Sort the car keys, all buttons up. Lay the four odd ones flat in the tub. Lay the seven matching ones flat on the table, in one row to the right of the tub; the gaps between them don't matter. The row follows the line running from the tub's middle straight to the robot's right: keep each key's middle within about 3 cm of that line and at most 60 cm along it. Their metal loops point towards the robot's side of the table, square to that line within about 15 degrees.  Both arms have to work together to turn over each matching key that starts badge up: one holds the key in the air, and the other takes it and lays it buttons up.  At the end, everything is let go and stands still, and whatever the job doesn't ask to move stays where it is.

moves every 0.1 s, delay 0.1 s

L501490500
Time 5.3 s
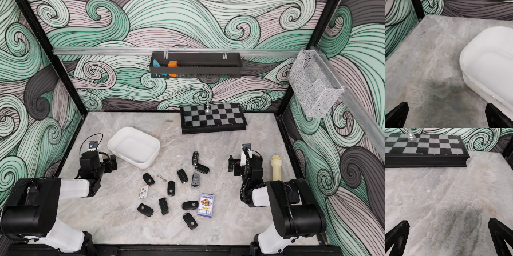C550 R558700380503538592600493500094 L399706379478554581597505523094

L502481500
L510461502500500500500
L516444505500500500500
L534438505496501499500
L546446501491501499500
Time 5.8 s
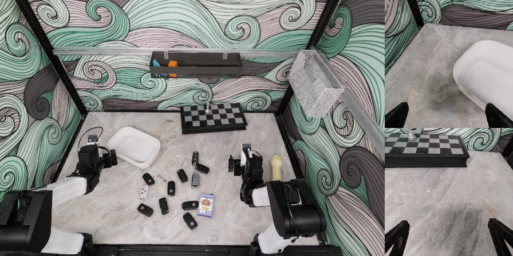C550 R558700380503538592600493500094 L405690382481551584598504520094

L557464496484501499500
L561477492480500500500
L563489491478499501460
L564497491477498501460
L564505491478498502470
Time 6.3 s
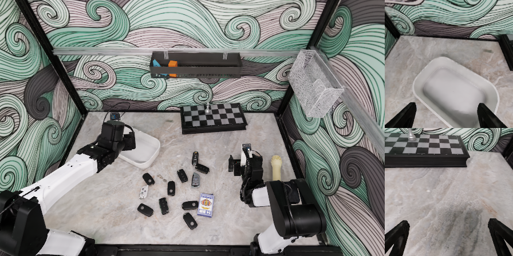C550 R558700380503538592600493500094 L433674386491562578600503509065

L564507491479498502489
L565510492480499502494
L565513494481499502500
L565519494481500502500
L565524494482501501500
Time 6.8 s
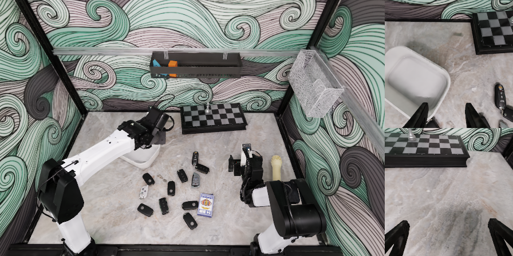C550 R558700380503538592600493500094 L466674388496577563600503502045

L565533492482502501500
L564539491482503500500
L558549491483503501500
L552557491484502501500
L537563490487501502500
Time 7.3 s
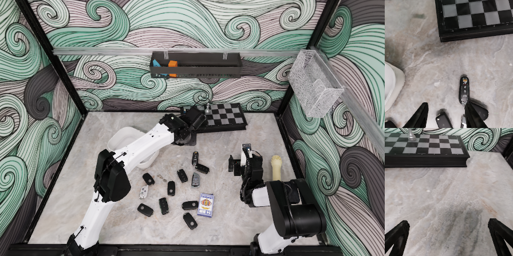C550 R558700380503538592600493500094 L499690390503588548600500495045

L525564490490500502500
L511553490493500502500
L507540495497499501500
L505525498
L505513500
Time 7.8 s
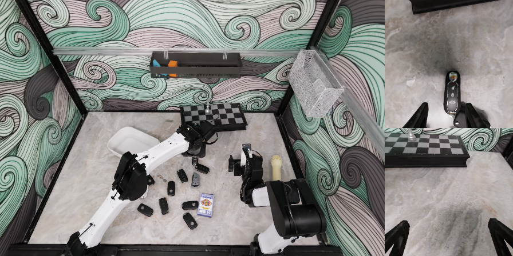C550 R558700380503538592600493500094 L504708388501592540600502494045

L504509499
L502509497
L501509496
L500510495
L500509496
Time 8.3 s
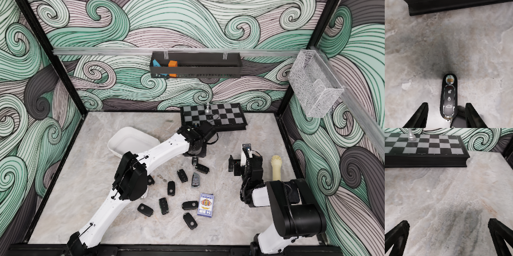C550 R558700380503538592600493500094 L505708389502591541600500494045

L499508497
L498505499
hold
L498497500
L498497500
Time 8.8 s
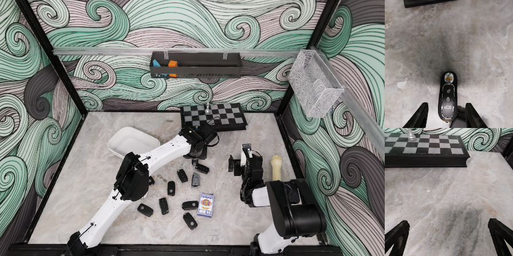C550 R558700380503538592600493500094 L506711387501592540600501494045

L498498500
L498498500
L498498500
L498498500
L499497500
L499497501
L500496501
L500496502
L501496502
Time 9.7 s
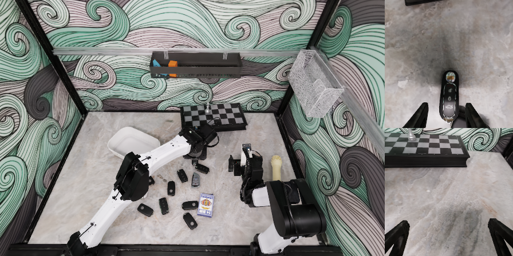C550 R558700380503538592600493500094 L505712387500592539600502495045

L501496502
L501496502
L501496502
L501497502
L502498502501502498500
L503500503501503498500
L504507503501504498500
L505512502500506498500
L505517501500505498500
L506519501500504497500
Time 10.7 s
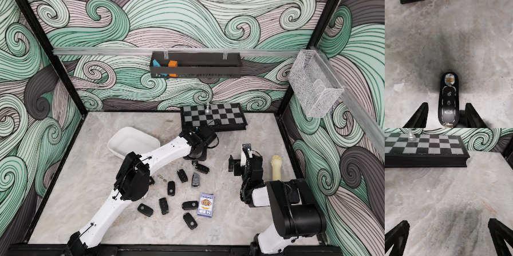C550 R558700380503538592600493500094 L506715387501592540600503492045

L506515501500503497500
L505511501500503497500
L505507501500503497500
L503507499499503498500
L503505499499502498500
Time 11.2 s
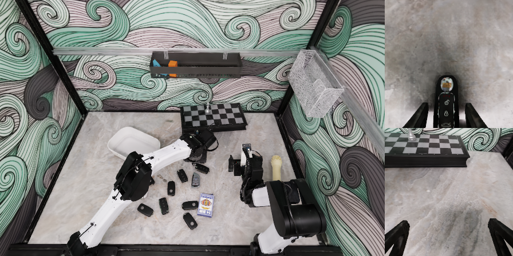C550 R558700380503538592600493500094 L506719388502591541600502491045

L503503499499502498500
L502503498499502498500
L502504498498502499500
L501503497498502499500
L502501498
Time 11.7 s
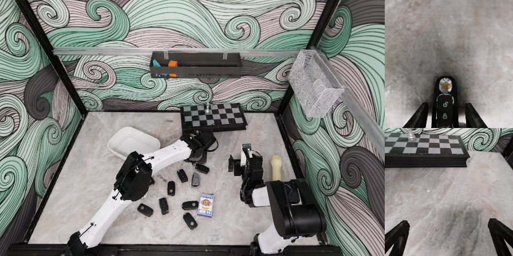C550 R558700380503538592600493500094 L507720388503591541600501490045

L501501499499501499460
L500500500500501499460
L500498500500501499471
L500497500500500500471
L500488500500500500471
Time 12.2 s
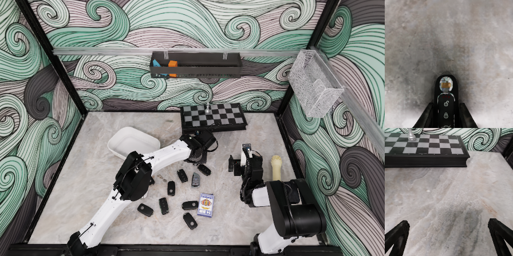C550 R558700380503538592600493500094 L507720388504592540599500489030

L499480500
R494498499499500500500 L499465500
R488497497497499499500 L499451501
R472496494492497498500 L488446502500502499490
R459494492487495498500 L475450500499504500490
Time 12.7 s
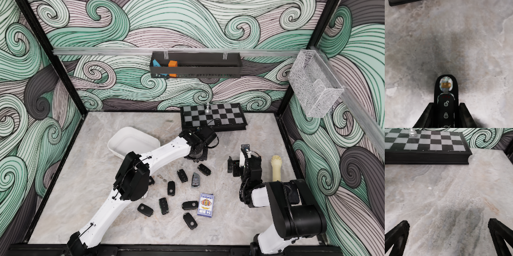C550 R556701379502541591600492502094 L508712388506591540599499488030

R442497488480493497500 L451454499497510500490
R434508481472492495500 L437455501497515499490
R429520474465491493500 L429458504499520497490
R431527469461491491500 L432460509501523494490
R435534466460491490460 L434472508502527493490
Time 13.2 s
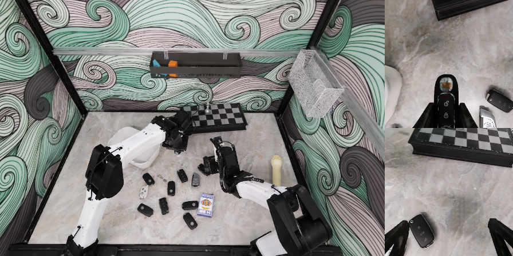C550 R521696376485562577597492525094 L480694389512593534597496476030

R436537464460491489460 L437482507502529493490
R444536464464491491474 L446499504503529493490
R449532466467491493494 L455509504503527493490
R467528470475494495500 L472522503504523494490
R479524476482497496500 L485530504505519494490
